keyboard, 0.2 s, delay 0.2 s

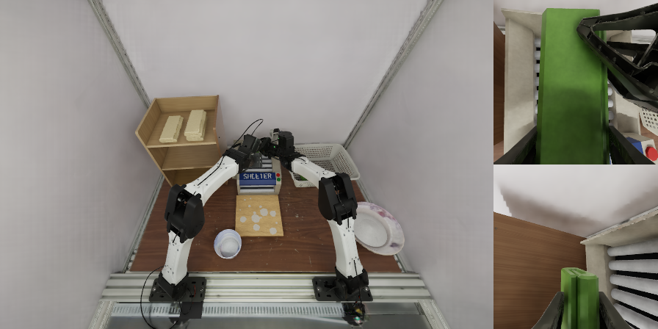R 41 603 640, -73 27 63, 43 90 11, 30. L 15 620 542, 17 74 65, 98 -16 -8, 70. Camera 795, -1 77 64, 100 1 0

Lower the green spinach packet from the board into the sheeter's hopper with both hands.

R> a1 f18 w6 x3 L> a2 f18 w7 j1 x7
